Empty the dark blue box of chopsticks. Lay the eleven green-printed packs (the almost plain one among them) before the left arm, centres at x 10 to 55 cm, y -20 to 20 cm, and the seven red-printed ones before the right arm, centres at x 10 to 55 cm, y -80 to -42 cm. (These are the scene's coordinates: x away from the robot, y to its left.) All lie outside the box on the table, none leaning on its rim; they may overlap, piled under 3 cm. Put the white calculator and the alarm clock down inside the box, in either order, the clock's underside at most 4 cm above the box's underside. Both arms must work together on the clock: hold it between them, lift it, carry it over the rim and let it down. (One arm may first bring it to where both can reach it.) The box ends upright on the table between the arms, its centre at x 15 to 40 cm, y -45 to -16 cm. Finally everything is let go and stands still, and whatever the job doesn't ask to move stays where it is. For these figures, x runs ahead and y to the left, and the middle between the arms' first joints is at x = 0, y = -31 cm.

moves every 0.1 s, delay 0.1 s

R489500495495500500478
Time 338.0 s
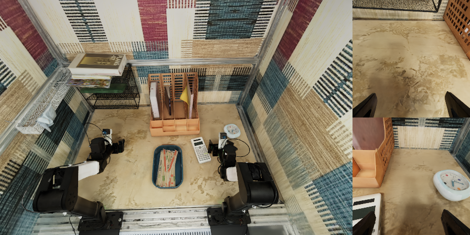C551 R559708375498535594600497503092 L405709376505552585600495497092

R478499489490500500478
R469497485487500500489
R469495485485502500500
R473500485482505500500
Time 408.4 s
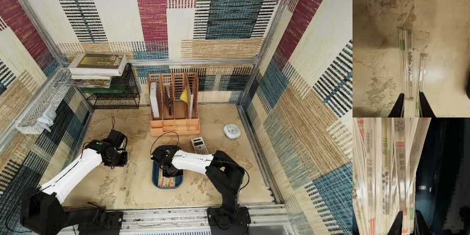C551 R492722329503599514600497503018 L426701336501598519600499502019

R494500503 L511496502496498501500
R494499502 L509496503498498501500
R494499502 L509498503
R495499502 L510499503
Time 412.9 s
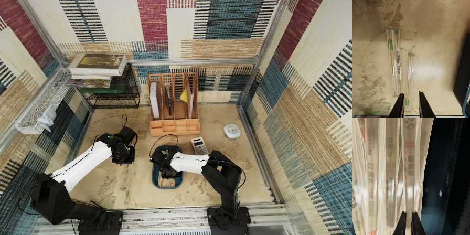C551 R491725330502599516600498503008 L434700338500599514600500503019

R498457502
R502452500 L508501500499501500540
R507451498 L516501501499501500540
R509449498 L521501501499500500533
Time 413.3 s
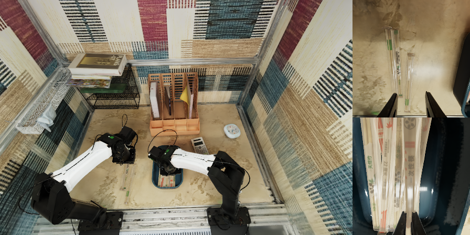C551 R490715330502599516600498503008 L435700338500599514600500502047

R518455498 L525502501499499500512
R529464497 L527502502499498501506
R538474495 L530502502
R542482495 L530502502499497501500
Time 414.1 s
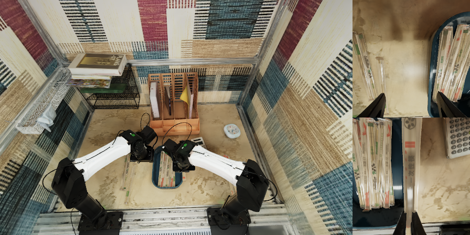C551 R508701329502599517600498501008 L457701341502599513600499499069

R537498494499496502492 L527503500498497502500
R535500494500496502492 L526504500498497502500
R534501495500496502492 L526504500498497502500
R533500496500496503492 L527504500498497503500
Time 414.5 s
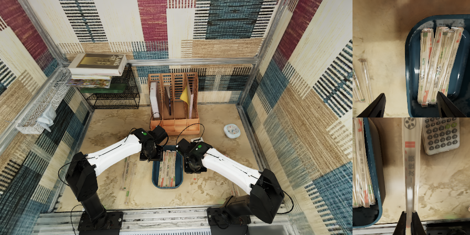C551 R521702327503599515600496500008 L468701342502599512600498499069

R532500498501496503492 L527504499498497503500
R532501497501495503492 L526504499498497503500
R531501497501495503492 L525505498498497503500
R531502498501494503492 L524505499498497503500
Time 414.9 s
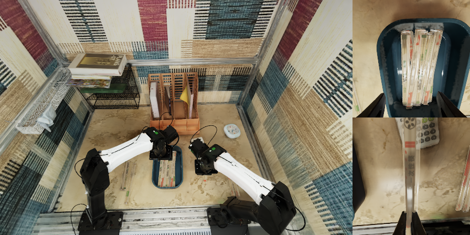C551 R535704326504599515600496499008 L481702343503599512600497499069

R530502498501494503492 L514505498498498504500
R530502498501494503492 L503505497498498504500
R530502498502493503492 L493504496498498504500
R530502498502493503492 L491503497498498504500
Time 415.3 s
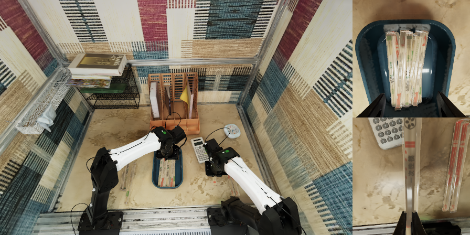C551 R547706325504599514600497497008 L486702343502599511600498499069

R529502498502492503492 L493503498498498503500
R529502499502492503492 L493503498499498503500
R529503500502491503492 L494503499499498503500
R529503501503491503492 L496503499
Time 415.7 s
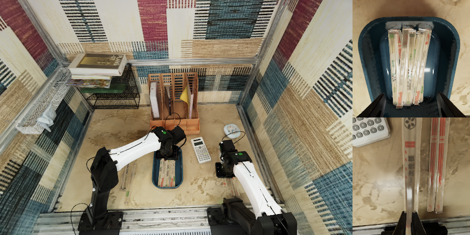C551 R558708323504599513600497496008 L485702343501599510600499500069

R528503501504491503492 L497503500
R528502502504490503492 L499502500
R528505503505490503492
R528508504505490503492
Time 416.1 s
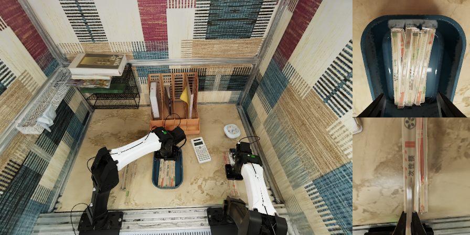C551 R570710321503599512600498496008 L484703342499600510600501501069

R523517504504490502492
R520521506504490502492
R513524508505491502492
R509523510506493501492
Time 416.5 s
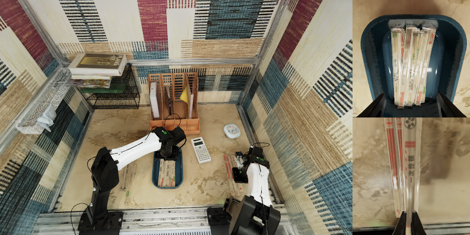C551 R578716319501600510600500499008 L484703343499600510600501501069

R506519511507494501492
R504510512507495501492
R503508512507497501492
R501507511506497501492
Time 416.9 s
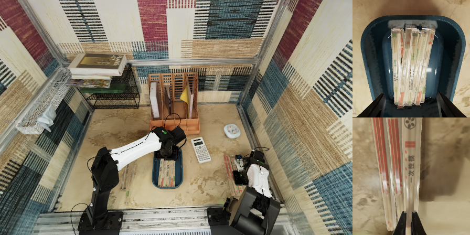C551 R580723319500599511600500502008 L484703343499600510600501501069

R499509509505498501492
R499508508505498502492
R499507508505498502492
R499507508505498502492
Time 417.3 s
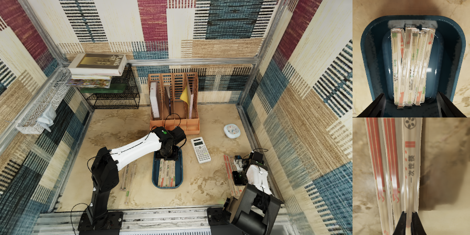C551 R580726320500599512600499503008 L484703343499600510600501501069

R499507508504498502492
R499505507504499502492
R499502507504499502492
R498500505504499502492
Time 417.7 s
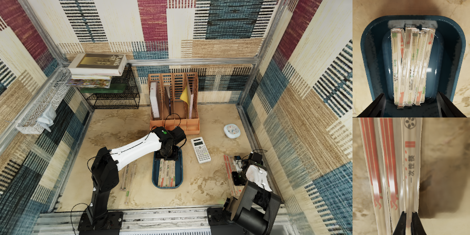C551 R581728321500599513600499503008 L484703343499600510600501501069

R497500504503499502492
R497499503503499502492
R497499503502499502492
R498499503
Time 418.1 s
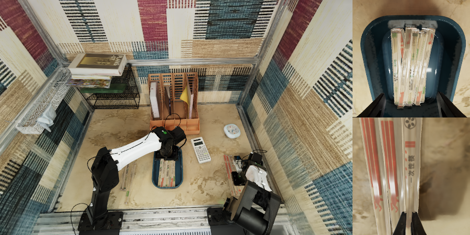C551 R580729321499599514600500503008 L484703343499600510600501501069

R499499502
hold
hold
hold
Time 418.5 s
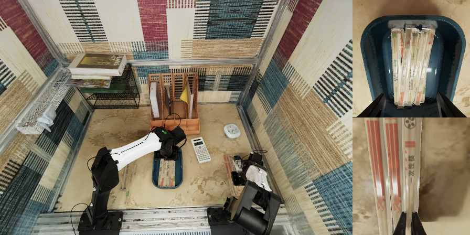C551 R580729321498599515600501504009 L484703343499600510600501501069

hold
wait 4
R501499501500500500514 L490504505502502499460
R501499501500500500510 L480509511504503499460
R501499501500500500508 L473516513506504499467
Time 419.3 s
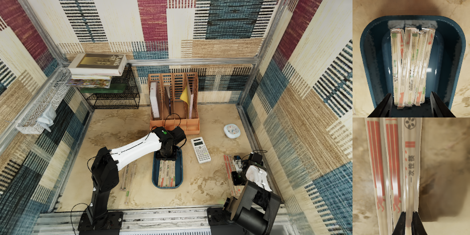C551 R580729322498599515600501504019 L483706343498600509600502500030

L472514517509504498488
R501484501 L486509516510504495494
R500469501 L497509513509504494500
R500458501 L503511510507503494500
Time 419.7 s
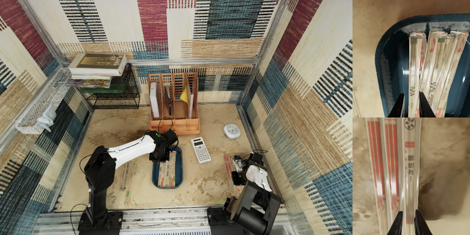C551 R580726322499599516600501504018 L474714346496599512600504499019

R497453498 L503514507506503495500
R493456493497500502500 L502516506505502496500
R490459490495500503500 L502517505504501497500
R481463493495500503500 L502511505503500497500
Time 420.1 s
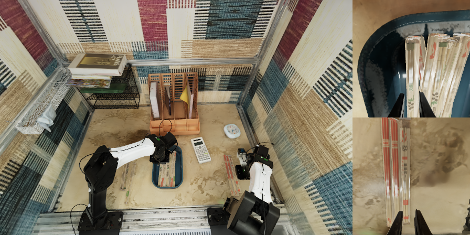C551 R582710325501598519600498504018 L475719346499599514600502497019

R475468497495501503500 L501507504503500498500
R476479497495501502500 L499505503
R479488497495504501500 L497505501
R481494498495505500500 L497505500
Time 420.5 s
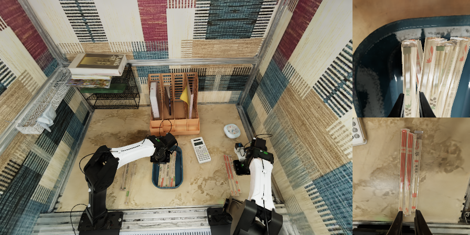C551 R576702327498598518600500508018 L476720347500599516600500497019

R482494501496505500500 L496505500
R489494502498505499500 L497504500
R493496502499505499500 L498501501
R493498501498505498500
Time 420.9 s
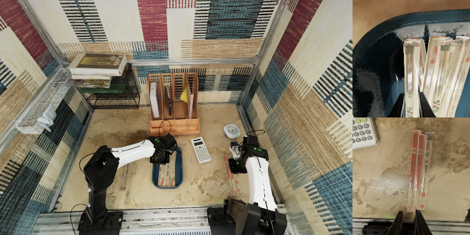C551 R570701327497599516600502507018 L475722347500599516600501497019

R493498502498504498500
R493498503498503498500
R495498503498503498500
R494498503499503498500
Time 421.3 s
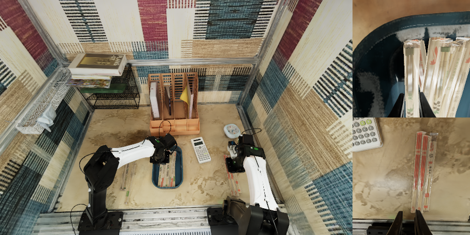C551 R567701328498599515600501506018 L475722347500599516600501497019

R495498503499503498500
R497498503499503498500
R500498502499503498500
R502498502499503498500
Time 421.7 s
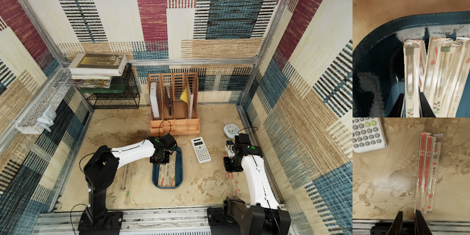C551 R565701329497599515600502505018 L475722347500599516600501497019

R502498501
R502498501
R502498501
R502498501
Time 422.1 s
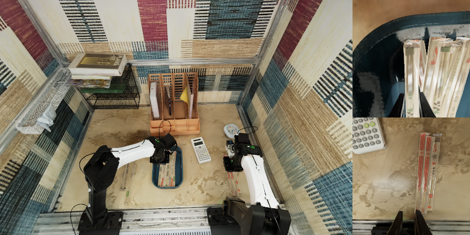C551 R565701329498599515600501504018 L475722347500599516600501497019

hold
hold
hold
hold
